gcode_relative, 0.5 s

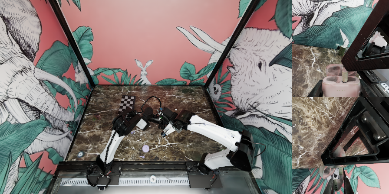R 241 -144 177, 51 -22 -83, 72 64 27, 14. L 250 -132 132, -34 -94 5, -89 34 31, 49. Camera -121 62 880, 63 -1 -77, -1 -100 1

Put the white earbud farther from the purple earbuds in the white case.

T1 G91 G1 X-0.7 Y1.9 Z-5.2 A-1.5 B0.3 C1.9 S9.6
T2 G91 G1 X0.0 Y0.0 Z0.0 A0.0 B0.0 C0.0 S7.2
